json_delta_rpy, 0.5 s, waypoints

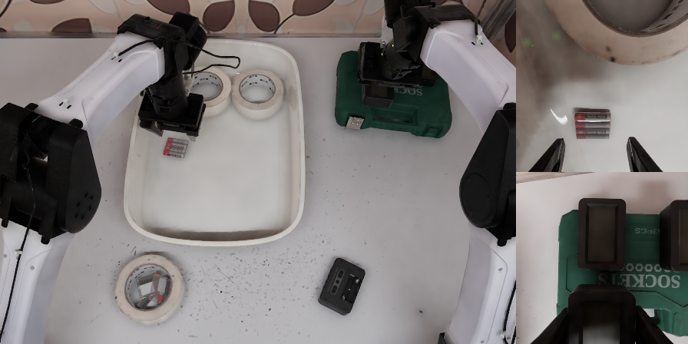R 529 -274 111, 43 -6 -90, -15 -99 0, 55. L 448 116 50, 3 1 -100, -19 -98 -2, 60. Camera 0 2 729, 47 -5 -88, -4 -100 4

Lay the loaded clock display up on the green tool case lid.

{"right": {"position": {"x": 1.6, "y": 10.3, "z": -5.6}, "rotation": {"roll": 0.5, "pitch": -0.9, "yaw": -0.5}, "grip": 0.32}, "left": {"position": {"x": 0.6, "y": -0.2, "z": 0.0}, "rotation": {"roll": -0.1, "pitch": -0.1, "yaw": 0.0}, "grip": 0.64}}
